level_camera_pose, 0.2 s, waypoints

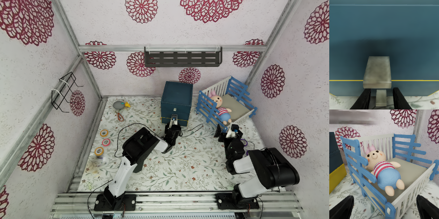R 368 739 478, 14 4 99, 99 1 -14, 94. L 67 838 574, 16 32 93, 98 1 -17, 33. Camera 882, 0 77 64, 100 0 0
R592685369514504599599501486094 L517709394516532593598501483033

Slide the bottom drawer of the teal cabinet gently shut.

L517711394517533593598501482034
